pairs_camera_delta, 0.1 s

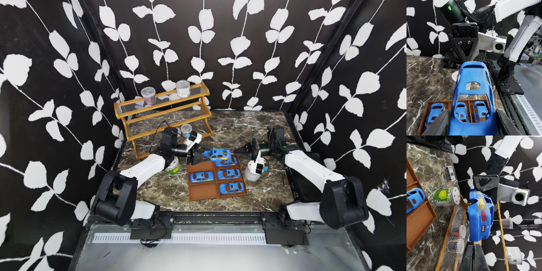R 150 78 742, -99 13 8, -15 -74 -65, 2. L 20 84 741, 99 14 3, -8 69 -72, 50. Camera 873, 1 -61 -79

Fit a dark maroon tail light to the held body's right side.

R: position x=+0 y=-2 z=-6 rotation rx=+0.5 ry=-0.5 rz=+0.1 grip=-2 | L: position x=+0 y=+0 z=+0 rotation rx=+0.0 ry=+0.1 rz=+0.1 grip=-43
